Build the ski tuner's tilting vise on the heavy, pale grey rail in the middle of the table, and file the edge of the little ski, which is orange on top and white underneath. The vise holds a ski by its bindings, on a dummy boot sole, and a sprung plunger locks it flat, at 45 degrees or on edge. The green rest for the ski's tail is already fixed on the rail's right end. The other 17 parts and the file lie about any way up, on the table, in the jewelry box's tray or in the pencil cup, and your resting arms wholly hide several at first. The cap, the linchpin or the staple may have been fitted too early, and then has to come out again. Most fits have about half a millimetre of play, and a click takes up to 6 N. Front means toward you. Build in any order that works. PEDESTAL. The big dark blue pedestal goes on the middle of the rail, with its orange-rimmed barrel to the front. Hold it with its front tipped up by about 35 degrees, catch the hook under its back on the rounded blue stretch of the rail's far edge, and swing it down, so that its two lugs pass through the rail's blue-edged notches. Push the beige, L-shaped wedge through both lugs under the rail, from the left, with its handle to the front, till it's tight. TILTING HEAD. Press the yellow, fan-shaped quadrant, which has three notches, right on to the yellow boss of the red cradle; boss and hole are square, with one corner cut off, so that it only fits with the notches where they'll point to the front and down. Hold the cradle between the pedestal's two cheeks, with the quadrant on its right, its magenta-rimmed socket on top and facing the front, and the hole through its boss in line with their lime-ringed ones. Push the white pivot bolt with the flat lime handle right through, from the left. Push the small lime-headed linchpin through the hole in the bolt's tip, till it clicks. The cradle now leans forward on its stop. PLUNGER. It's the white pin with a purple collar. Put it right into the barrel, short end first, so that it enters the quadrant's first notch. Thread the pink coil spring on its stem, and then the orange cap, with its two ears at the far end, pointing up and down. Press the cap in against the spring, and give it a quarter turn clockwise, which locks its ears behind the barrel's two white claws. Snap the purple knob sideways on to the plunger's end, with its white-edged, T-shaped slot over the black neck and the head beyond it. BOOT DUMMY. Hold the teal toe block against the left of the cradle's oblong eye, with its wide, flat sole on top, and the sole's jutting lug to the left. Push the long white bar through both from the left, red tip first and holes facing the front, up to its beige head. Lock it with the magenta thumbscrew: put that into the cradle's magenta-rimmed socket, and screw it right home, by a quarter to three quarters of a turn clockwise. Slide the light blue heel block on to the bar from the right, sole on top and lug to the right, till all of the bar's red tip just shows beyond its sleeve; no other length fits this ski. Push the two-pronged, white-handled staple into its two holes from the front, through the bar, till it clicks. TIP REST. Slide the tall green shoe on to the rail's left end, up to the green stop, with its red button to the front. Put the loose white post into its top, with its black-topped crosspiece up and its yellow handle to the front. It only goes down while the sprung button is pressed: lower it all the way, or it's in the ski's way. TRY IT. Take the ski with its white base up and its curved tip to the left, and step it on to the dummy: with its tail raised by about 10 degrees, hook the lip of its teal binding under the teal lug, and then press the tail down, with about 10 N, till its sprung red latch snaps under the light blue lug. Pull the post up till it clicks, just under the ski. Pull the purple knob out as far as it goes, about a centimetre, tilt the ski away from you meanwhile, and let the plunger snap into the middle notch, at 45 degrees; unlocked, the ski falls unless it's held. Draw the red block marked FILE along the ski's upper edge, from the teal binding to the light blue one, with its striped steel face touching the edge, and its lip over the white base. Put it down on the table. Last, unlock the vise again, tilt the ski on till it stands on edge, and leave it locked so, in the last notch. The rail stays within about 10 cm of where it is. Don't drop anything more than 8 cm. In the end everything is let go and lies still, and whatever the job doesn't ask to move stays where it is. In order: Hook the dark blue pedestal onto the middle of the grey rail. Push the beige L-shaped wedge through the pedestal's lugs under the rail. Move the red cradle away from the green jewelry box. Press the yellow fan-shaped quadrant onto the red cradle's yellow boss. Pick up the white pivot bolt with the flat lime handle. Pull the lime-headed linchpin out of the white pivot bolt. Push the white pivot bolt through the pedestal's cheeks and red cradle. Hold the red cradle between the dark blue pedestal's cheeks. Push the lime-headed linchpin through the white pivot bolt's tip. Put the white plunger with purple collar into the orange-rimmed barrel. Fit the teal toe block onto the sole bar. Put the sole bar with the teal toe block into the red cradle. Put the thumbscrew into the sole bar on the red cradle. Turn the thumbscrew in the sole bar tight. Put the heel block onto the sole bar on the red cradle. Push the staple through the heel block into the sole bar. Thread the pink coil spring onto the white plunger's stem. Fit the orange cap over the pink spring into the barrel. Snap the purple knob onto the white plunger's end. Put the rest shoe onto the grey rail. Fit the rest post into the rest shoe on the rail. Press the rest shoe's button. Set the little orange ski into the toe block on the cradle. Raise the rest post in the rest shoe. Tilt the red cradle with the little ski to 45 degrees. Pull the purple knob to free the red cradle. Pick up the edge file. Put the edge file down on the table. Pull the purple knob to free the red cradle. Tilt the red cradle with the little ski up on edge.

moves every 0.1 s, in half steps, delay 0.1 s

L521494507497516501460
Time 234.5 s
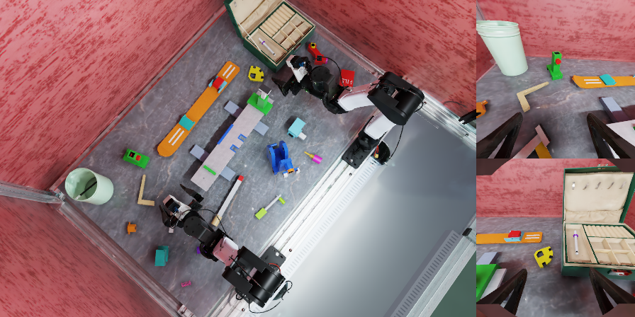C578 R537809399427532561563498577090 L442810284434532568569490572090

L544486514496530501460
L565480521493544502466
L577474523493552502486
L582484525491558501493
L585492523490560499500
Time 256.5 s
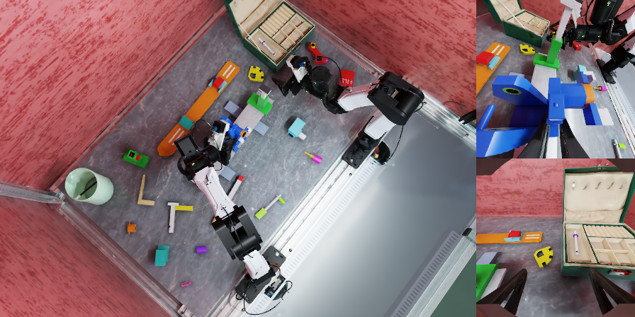C578 R537809399427532561563498577090 L495803332564548560577468445012

hold
hold
L503504497504500506490
L506508496509500511490
L508512494513500517490
L508512494515500518490
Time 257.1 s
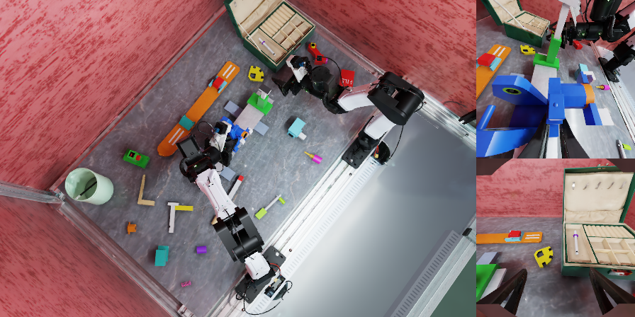C578 R537809399427532561563498577090 L496803332561549563578474444012

L508512494515500518490
L508512494515500518490
L508512494515500519490
L508514496515500519490
L506512496513500517490
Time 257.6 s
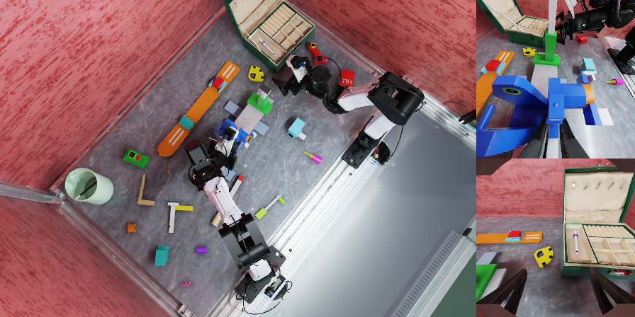C578 R537809399427532561563498577090 L498806330554550568581491442012

L506512496513500517490
L503510497511502512490
L503506499508502509490
L500504500504502506490
hold
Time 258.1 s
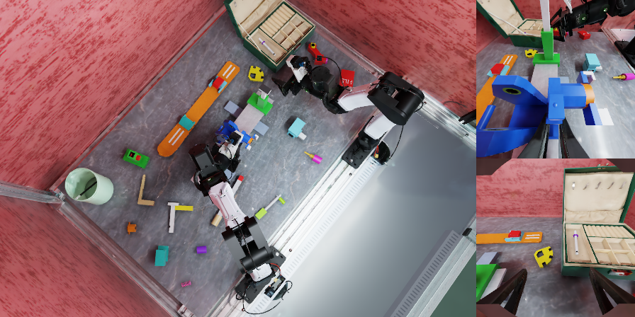C578 R537809399427532561563498577090 L499807330550550571582500442012

hold
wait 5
L496502501501500503514
L491500501499498502512
L491500501501498503510
L483500507505496504500
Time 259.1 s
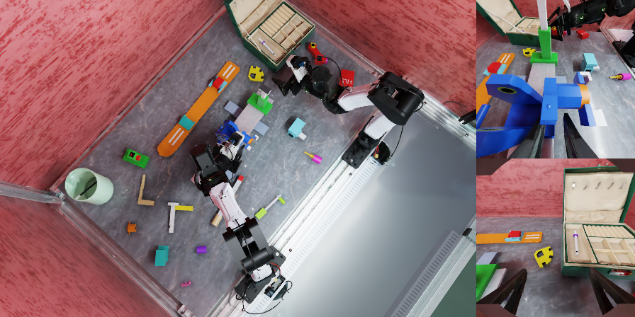C578 R537809399427532561563498577090 L500807329551551569582497442023

L483500507505498504500
L485500508505498504500
L485500508505498504500
L485500508505498504500
L485500508505498504500
L485500508505498504500
L487500508505498504500
L489500507505500504500
L489500507505500504500
L489502507
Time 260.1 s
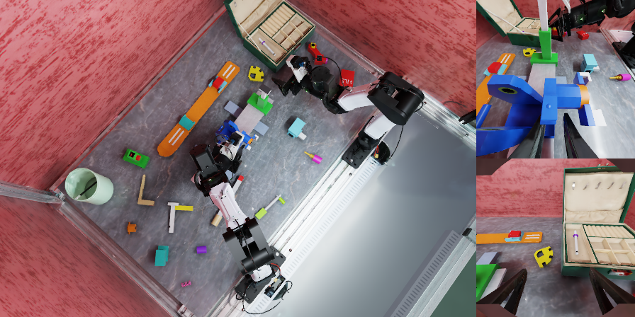C578 R537809399427532561563498577090 L500807329551550570581497442023

L489504507
L492506506
L494506504
L495508503
L496508501
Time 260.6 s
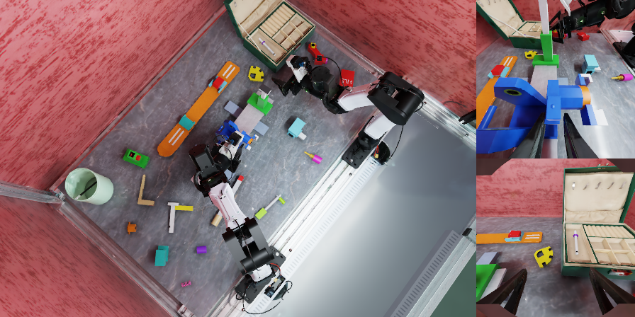C578 R537809399427532561563498577090 L499806330551550571581500442023

L496506501
L497502501
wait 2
R511482478501492503500 L488490486497496501500
R520464456501484504500 L480480470
R530448438502476507500 L472470455497494501500
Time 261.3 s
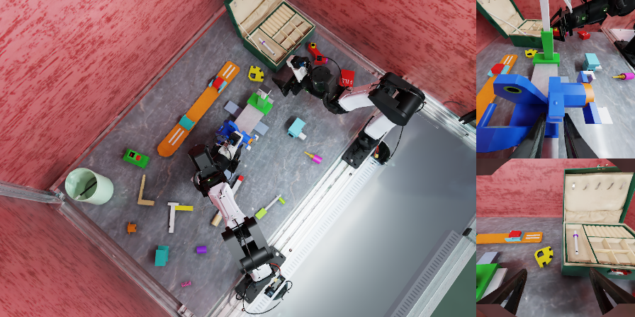C578 R538807397425531559562499579090 L497808329550551571582499443023

R529448430502472507500 L476456444497488501500
R529466423499468502500 L485446436500484500500
R526482418496466499500 L491452430496480499500
R524492413495464496500 L489468431493472496500
R519496409495462496500 L485480436489466494500
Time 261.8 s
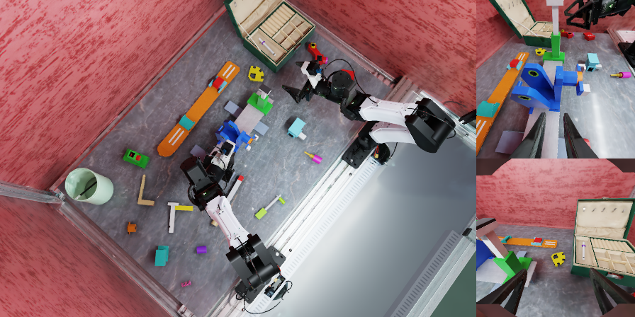C578 R543791384413519546547500588090 L491799319540551576588502452023

R514502410495462496500 L483488442490466493500
R505510407495460496500 L475488448491462495500
R498514403495458496500 L470490448491458495500
R494518416495464496500 L474492456493462496500
R485522415496464499500 L471492459495460496500
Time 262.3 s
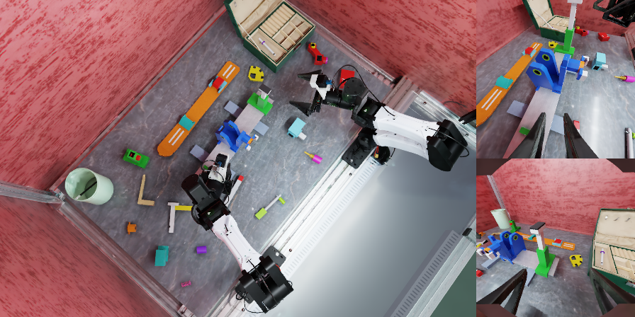C578 R544787367404515525525500597090 L486797308524555580596498473023

R477522415497462501500 L465494459495456496500
R477522427499468502500 L469496465495462496500
R470514431502468507500 L465494466496462499500
R461508431503468511500 L463496465496460499500
R460506435504468514500 L467500464496462499500
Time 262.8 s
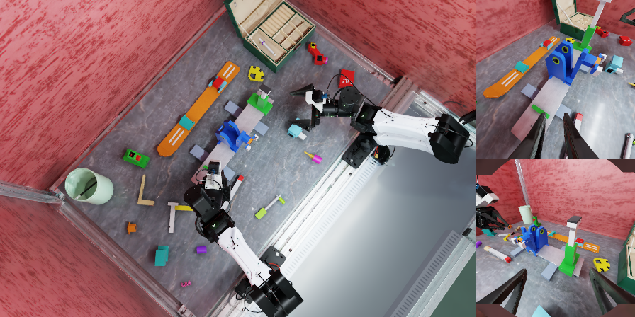C578 R539792353401515503503501600090 L480797302506558581600496496023

R460506435503470518500 L465498466496462499500
R458498434505470523500 L462498467496460499500
R458490430505468525500 L463500465496460499500
R471474453505478525500 L459504459496454499500
R486458477505490525500 L451504457496450499500
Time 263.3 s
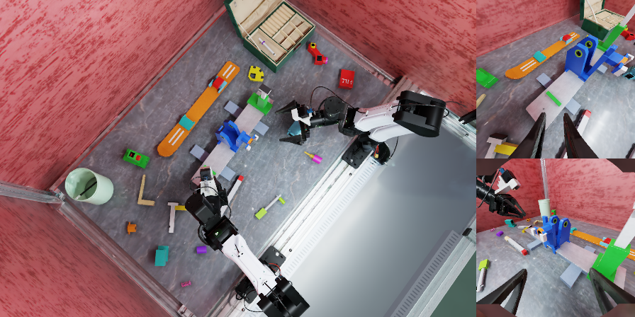C578 R531802341403516483484503599090 L474798296488561578598496518023

R495454490505496523500 L443506454496444499500
R496470492502496513500 L439506455496442499500
R498484493499498508500 L439508455496440499500
R500490494 L437510454496440501500
R499494496 L436510456496438501500
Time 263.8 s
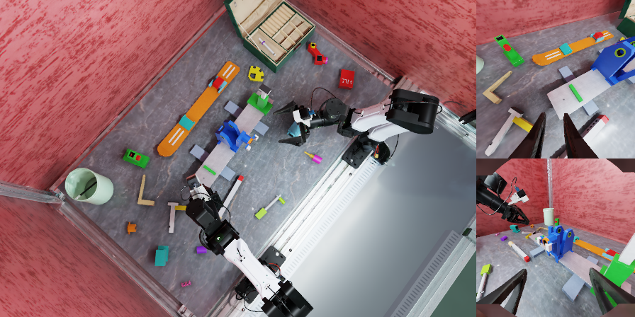C578 R530796340402507482482499598090 L464800289466566567588497548023

L434514456496438501500
L432520457496438501500
R500504500 L431522459496438501500
R500504500 L428520462497438503500
R500504500 L425514465496436505500
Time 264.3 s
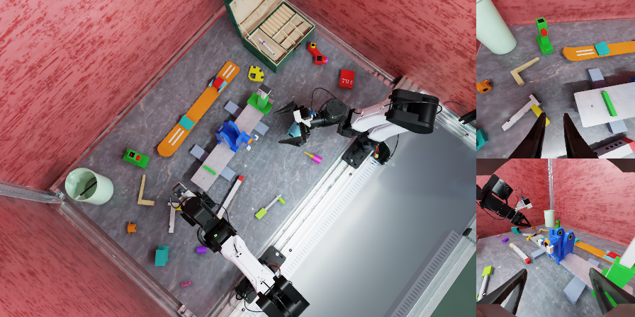C578 R530795339402506482482499598090 L454807282448571548567500574023

L421508470498436508500
L418502474499436508500
L419506478501438511500
L426510480501442509500
L438506482501452509500
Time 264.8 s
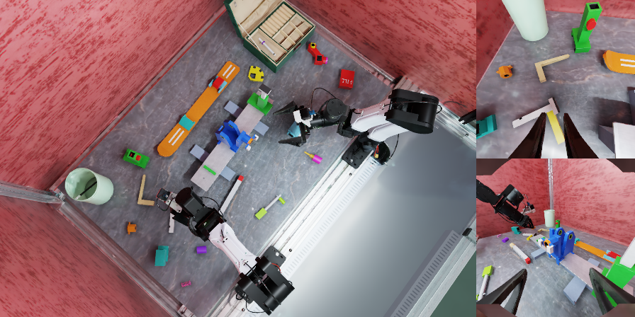C578 R530795339402506482482499598090 L441814279436573523539505592023

L449500488503460509500
L456498492503466511500
L463500498503472509500
L469500498501476509500
L475498498501480509500
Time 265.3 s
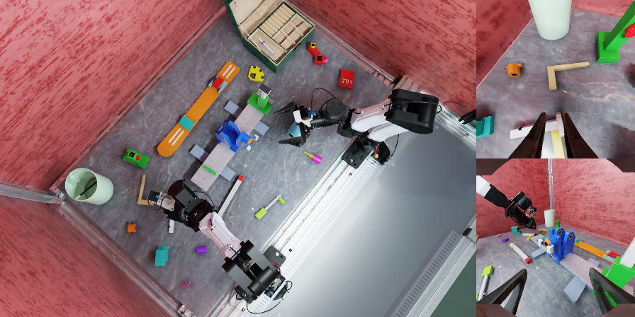C578 R530795339402506482482499598090 L434818278433573511523507597023

L477494499501482509500
L479496500502482507500
L479496501502484507500
L481498500500484506500
L486494498500488506500
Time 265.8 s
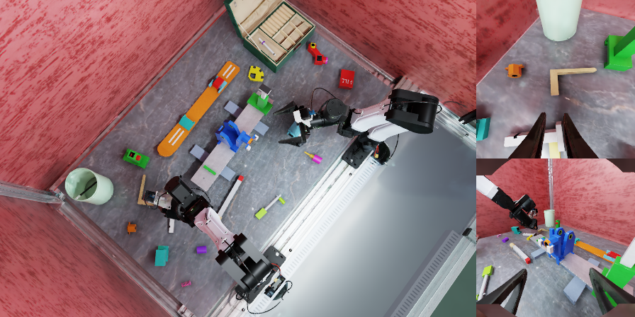C578 R530795339402506482482499598090 L431820279431572506516507599023

L490492497500490506500
L493488496500492506500
L495488496500492506500
L495488496500494506500
L495490496500494506500
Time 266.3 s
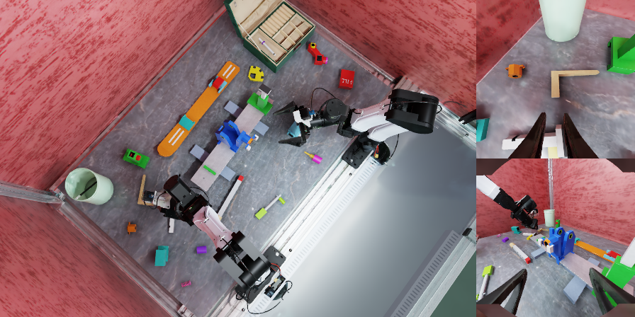C578 R530795339402506482482500598090 L430820279431572504513507599023

L496490499501496504500
L498492499
L497492501
L499494502
L499496502
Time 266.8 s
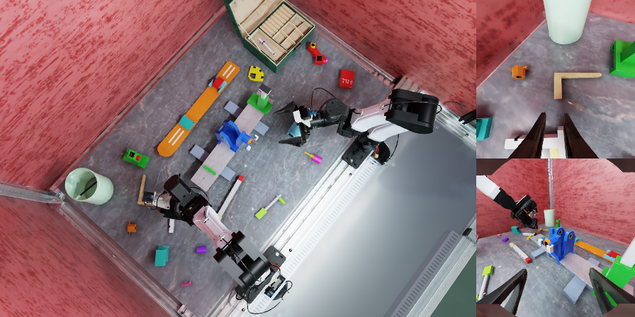C578 R530795339402506482482500598090 L430819278429571502511508599023

L501496503
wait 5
L484512503499498502518
L472526503499498504518
L463534505497498503510
L468544502
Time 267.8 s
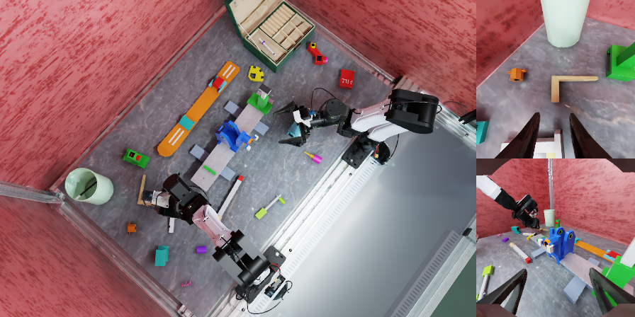C578 R530795339402506482482500598090 L427820280428569504511506599041

L470538496
L472530495
L477526495
L483524494
L487526496
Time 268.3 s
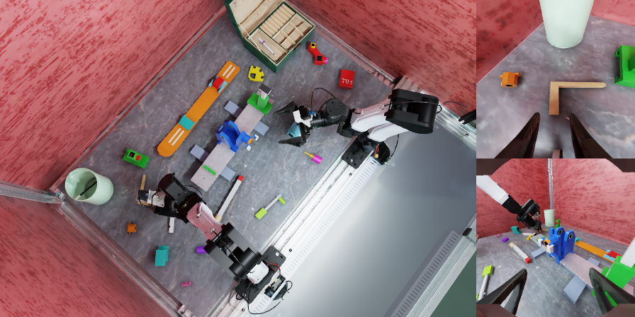C578 R530795339402506482482500598090 L423824280427569502510507599041

L487528496
L485532495
L485534495
L489530496
L493524496
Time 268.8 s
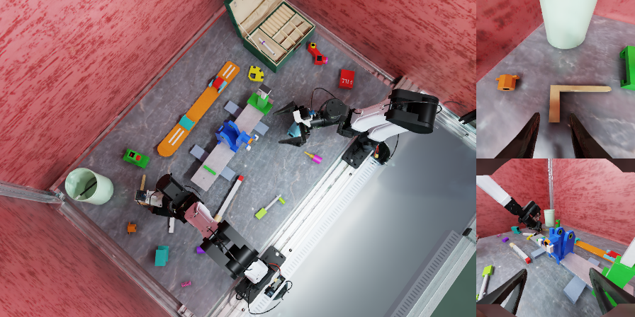C578 R530795339402506482482500598090 L421826280427568502509508599041

L497522497
L497522495
L497522495
L497522495
L499520496
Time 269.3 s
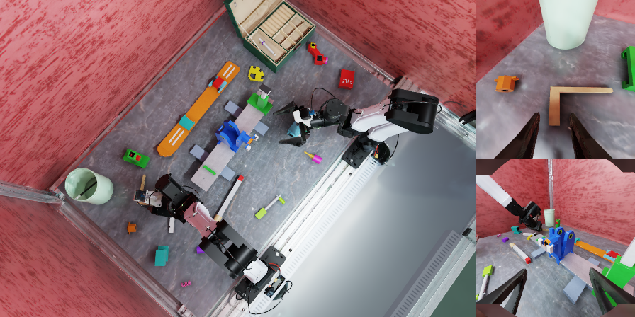C578 R530795339402506482482500598090 L420827280427568501509508599041

L500512500
L501504503
hold
hold
hold
